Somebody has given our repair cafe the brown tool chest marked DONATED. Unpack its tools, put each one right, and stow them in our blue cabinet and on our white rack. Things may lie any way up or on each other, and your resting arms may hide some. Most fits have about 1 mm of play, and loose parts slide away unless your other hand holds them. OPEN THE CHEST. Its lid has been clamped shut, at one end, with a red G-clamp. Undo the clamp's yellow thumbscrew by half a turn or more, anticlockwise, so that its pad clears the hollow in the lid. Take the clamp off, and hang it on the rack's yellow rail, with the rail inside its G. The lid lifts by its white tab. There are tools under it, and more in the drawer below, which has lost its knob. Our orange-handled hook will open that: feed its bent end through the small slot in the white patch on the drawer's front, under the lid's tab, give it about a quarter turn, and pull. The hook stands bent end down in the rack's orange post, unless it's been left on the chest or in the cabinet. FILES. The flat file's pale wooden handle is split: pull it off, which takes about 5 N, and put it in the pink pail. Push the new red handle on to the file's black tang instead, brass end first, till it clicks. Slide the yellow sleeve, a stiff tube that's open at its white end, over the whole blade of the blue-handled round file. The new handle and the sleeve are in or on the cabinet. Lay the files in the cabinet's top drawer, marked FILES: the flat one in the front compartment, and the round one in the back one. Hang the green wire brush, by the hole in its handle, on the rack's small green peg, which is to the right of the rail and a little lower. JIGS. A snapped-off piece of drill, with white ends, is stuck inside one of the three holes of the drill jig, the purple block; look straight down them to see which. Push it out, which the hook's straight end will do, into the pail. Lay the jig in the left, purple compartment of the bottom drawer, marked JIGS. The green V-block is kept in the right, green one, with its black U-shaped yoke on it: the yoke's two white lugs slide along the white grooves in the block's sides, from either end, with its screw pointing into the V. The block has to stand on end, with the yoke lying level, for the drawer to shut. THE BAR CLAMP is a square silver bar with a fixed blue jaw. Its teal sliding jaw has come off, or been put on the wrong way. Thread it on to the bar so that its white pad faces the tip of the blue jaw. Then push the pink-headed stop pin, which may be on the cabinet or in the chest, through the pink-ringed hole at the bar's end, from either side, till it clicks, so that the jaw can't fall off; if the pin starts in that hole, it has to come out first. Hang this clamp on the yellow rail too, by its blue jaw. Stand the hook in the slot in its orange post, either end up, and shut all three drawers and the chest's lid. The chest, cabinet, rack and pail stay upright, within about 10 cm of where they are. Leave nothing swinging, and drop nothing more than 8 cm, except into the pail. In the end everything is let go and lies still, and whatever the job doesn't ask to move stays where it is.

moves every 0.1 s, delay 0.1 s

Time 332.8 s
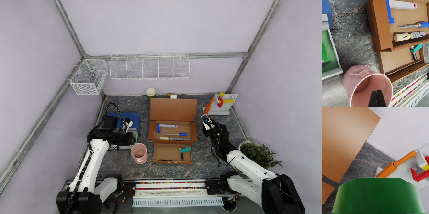C551 R572677370494533594585452522033 L458677333553579530585453476000

R522502514494503507490 L460514502515496516500
R522503514494503507490 L459515501514495517500
R522504514494503508490 L458516502514495519500
R521503514494502508490 L459516502513495518500
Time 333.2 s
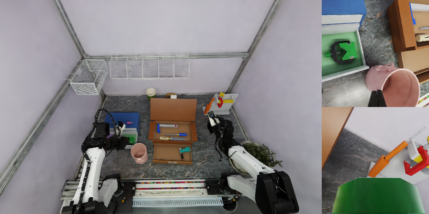C551 R582678375498538593589458519033 L446681332541581542591466477000

R523503514495503508490 L458516503513495519500
R522503514495502508490 L456517504512494520500
R521504514495502508490 L456517504511493520500
R522505514495502509490 L456519504510493520500
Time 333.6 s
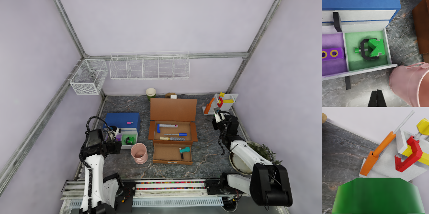C551 R591679380501542591592465515033 L434688330526582552597481482000

R521505514495501509490 L456521504509492520500
R523506514495501510490 L455524503508491520500
R513504509497500507490 L466515504507494516500
R516506511496500509490 L472515506506495513500
